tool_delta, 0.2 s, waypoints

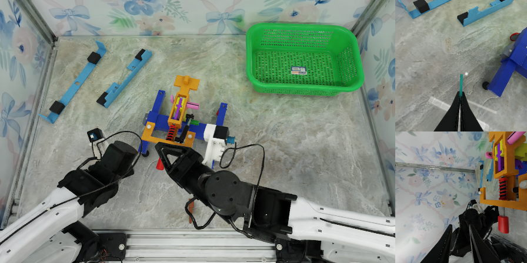R -74 538 185, -74 17 65, 18 98 -4, 31. L -246 764 237, -17 79 59, 93 -7 37, 3. Camera 844, -1 92 39, 100 1 0

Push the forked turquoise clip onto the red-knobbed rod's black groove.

R505530504475509491501 L503493464501484493497
